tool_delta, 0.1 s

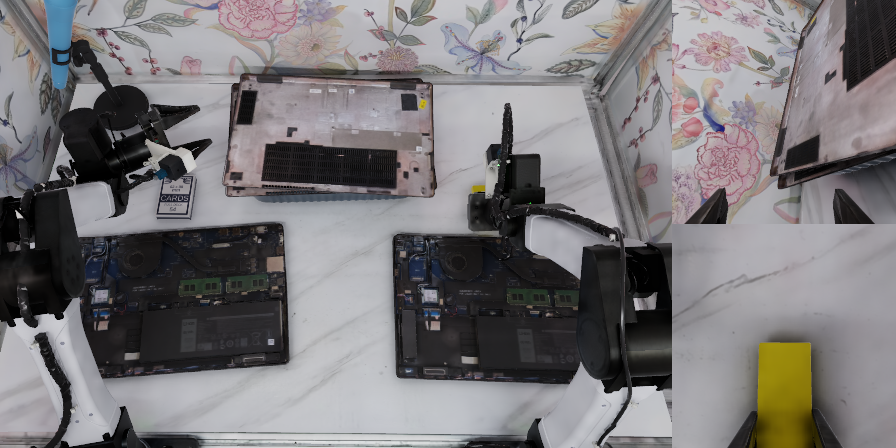R 282 845 440, -1 84 54, 100 -2 3, 29. L -241 729 537, 86 8 51, 16 90 -40, 63. Camera 862, 0 90 43, 100 0 0

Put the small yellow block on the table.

R504498501501503500471 L503497511501523543499
